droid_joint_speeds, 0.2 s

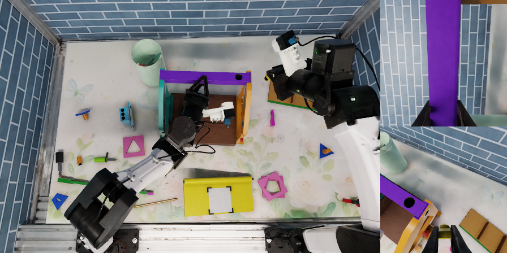R joints 9 100 100 -48 -15 -16, 460 -196 277, 62 34 -71, 48 -87 0, 15. L joints -40 116 62 55 -23 91, 465 -10 211, 95 -31 1, 1 0 -100, 30. Camera 154 18 868, 26 2 -97, -1 -100 -2

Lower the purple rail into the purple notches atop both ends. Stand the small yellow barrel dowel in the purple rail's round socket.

[0.00, 0.00, 0.00, 0.00, 0.00, 0.00, 1.00, 0.00, -0.05, 0.04, 0.19, 0.00, -0.01, 1.00]
